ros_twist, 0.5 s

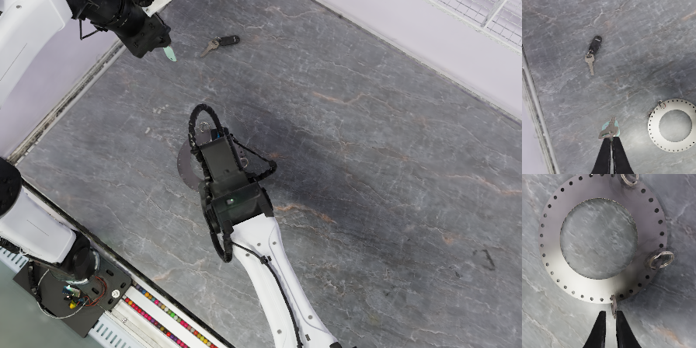R 271 166 35, 15 35 -92, 74 -66 -13, 11. L 400 384 185, 38 -12 -92, -26 -97 1, 1. Camera 169 7 769, 22 16 -96, 58 -81 0

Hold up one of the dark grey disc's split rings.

right_twist: {linear: {x: 0.001, y: -0.002, z: 0.000}, angular: {x: 0.01, y: 0.00, z: 0.01}}
right_gripper: {position: 0.011}
left_twist: {linear: {x: 0.000, y: 0.000, z: 0.000}, angular: {x: 0.00, y: 0.00, z: 0.00}}
left_gripper: {position: 0.000}
